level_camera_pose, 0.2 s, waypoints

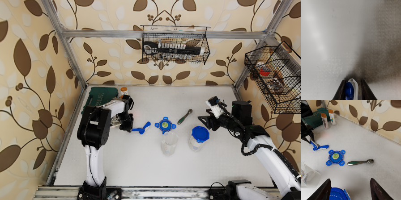R 264 655 452, -54 51 67, 77 0 63, 61. L -124 871 496, 14 99 -2, 5 1 100, 25. Camera 885, 0 77 64, 100 0 0
R566664363446551567577500563061 L469718374514599498505501600025

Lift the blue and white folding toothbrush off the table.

R566664363446551567577499563060 L469718373513599497505502600009
